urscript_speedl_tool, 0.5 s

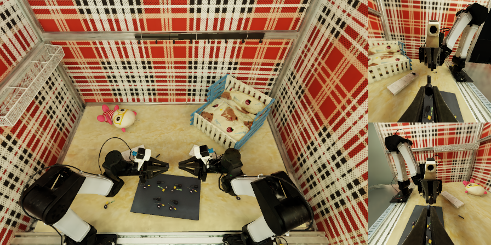R -9 678 349, -100 -4 0, 0 5 100, 5. L -80 700 354, 100 -3 3, 3 -7 -100, 14. Camera 885, 0 77 64, 100 0 0

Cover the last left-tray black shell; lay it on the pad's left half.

speedl(in_tool([0.001, 0.000, 0.000, 0.00, 0.00, 0.00]), a=5) # right
rq_move(255) # right
speedl(in_tool([0.000, 0.000, 0.000, 0.01, -0.01, 0.00]), a=5) # left
rq_move(229) # left
